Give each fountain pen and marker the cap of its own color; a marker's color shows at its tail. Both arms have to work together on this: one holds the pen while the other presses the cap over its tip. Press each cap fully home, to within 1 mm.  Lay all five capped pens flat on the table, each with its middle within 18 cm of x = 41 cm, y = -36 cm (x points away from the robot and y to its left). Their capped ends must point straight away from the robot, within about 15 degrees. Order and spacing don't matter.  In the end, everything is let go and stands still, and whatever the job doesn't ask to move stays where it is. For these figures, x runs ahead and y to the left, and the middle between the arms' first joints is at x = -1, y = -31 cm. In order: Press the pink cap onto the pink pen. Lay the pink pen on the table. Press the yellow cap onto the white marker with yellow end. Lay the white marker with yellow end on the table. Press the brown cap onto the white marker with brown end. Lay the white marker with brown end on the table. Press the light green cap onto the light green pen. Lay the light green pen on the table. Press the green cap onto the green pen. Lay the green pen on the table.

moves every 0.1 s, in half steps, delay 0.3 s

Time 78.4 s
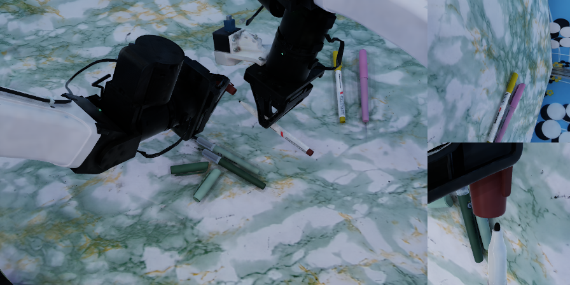C560 R519658347480595477564531570009 L504655363559548564532413536012

hold
hold
hold
hold
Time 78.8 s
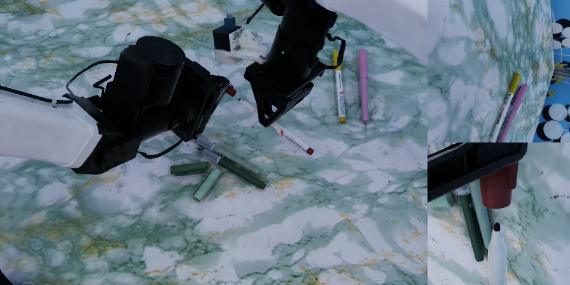C560 R518657347479595478564531570009 L504656363559549564533413537012

L502502496
L505504493
L507504489
L509502489
L509500489
L511500489
L517498484
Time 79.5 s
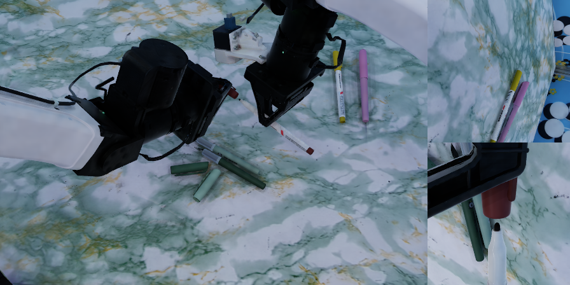C560 R518657347479595478564531570009 L505657362560549563533413536012

L518498482
L520498482
L519498484
L521498484
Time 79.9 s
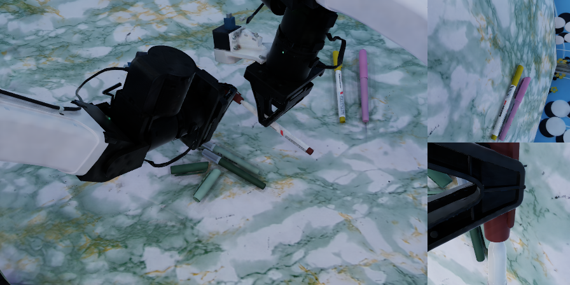C560 R518657347479595477564531570009 L507657359560550563534413536012

L520498482
R484498524511500507492 L533496471498510496490
R464492546522500516492 L544494459495522492490
R444484568531500525492 L559490444493534491490
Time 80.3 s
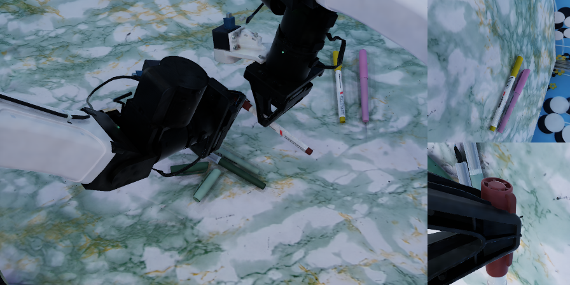C560 R518657347478595477564532570009 L510657356560549564532413536012

R426476586542500534492 L571486427491544487490
R419470596546500540492 L578484416490548485490
R410466607550500543492 L585484407488554483490
R414466607548500543492 L582484410488552485490
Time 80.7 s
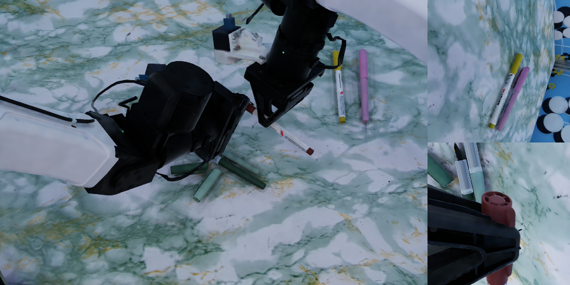C560 R518657347479595477563531571009 L511657355559549564532413537012

R414466607548500543492 L582484410488552485490
R434476585539502532492 L565486429491542489490
R448482567531502525492 L553490447493532491490
R456486561526502522492 L548492453493530493490
R467490549522502518492 L538492462495524494490
R474492539517502512492 L531494471496518496490
R479494530513502511492 L526496477498516496490
R484496524511502507492 L520496482498512498490
R488498519509502505492 L517496486498510498490
R489498515506502503492 L515496488498508500490
R493500511504502502492 L511498491500506500490
R497500506502502500492 L508498495500504502490
R500500502500502498492 L504498500500502502490
R502502500 L502498500
R502502502
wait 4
L502498500500500502523
L502498500500500502522
L502498500500500502518
R501498494 L502496502
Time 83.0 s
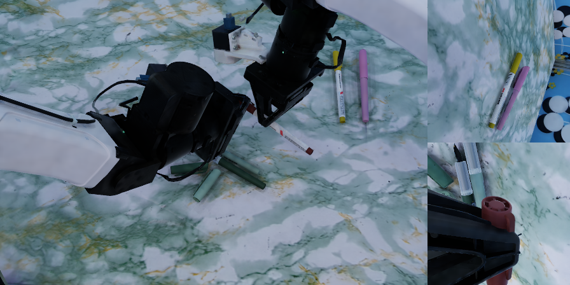C560 R518657347479595478564531571009 L511657355559549564532413537016

R501498494 L502494502
R501498494 L502496500
R501498494 L495492494
R501498494 L489488489
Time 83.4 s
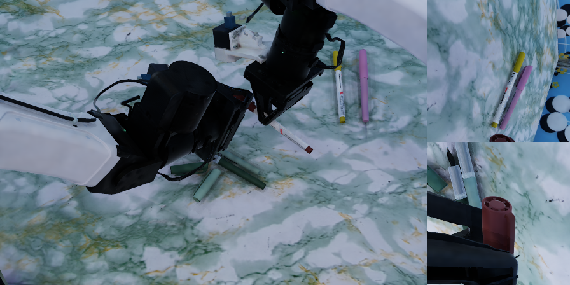C560 R518657348479596479564530571009 L511657355559550564534413537034

R499498494 L474478476502500500500
R499498494 L460470464502502502500
R504502502498504498492 L458482458499510510500
R509504509498510496492 L462496462498518520500
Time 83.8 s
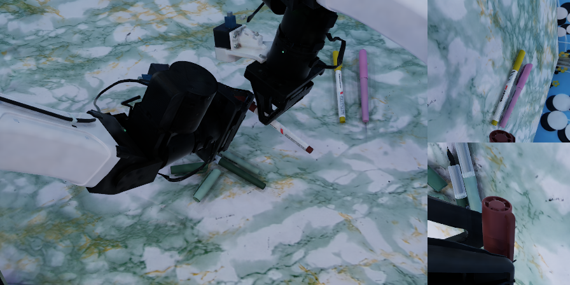C560 R519657348479595479565530570009 L511655354560549563533413536034

R521512528501522494492 L470518465495528531500
R532518543503534490492 L475532466492534539500
R540526558507544485492 L477532472492538543500
R545532566508548481492 L482520478494542541500
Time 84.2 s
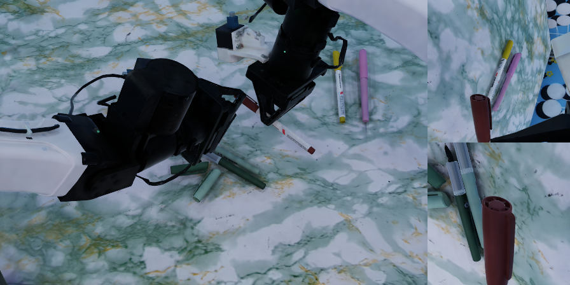C560 R520657348479595478566530568009 L507650349562549561538413532034

R545538570508550479492 L484514475496544539500
R545542574508552479492 L481516472494544541500
R546548578508552477492 L481520470494544541500
R546550580508554477492 L479524470494544543500
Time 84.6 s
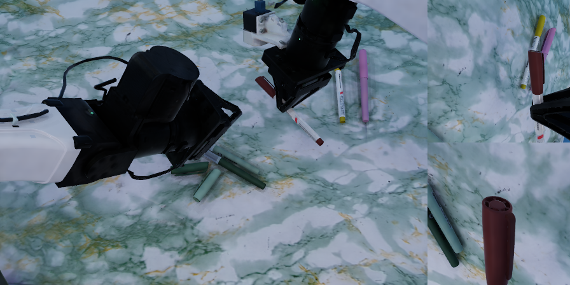C560 R527658356481597485583524551009 L506653345561565546561425524034

R546548582510554477492 L475530470492544543500
R548548580510554477492 L471536471490542545500
R550546579510554477492 L471536471490542545500
R550548578508554477492 L471532471492542545500
